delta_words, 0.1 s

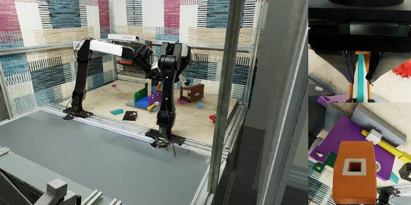R 80 388 1287, -51 78 36, -10 37 -93, 22. L 36 356 1280, 73 65 19, -8 36 -93, 14. Camera 576, 0 37 93, 100 0 0

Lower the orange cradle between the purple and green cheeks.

R right 2 up 3 away 9 tipaway 0 close 1 L close 14
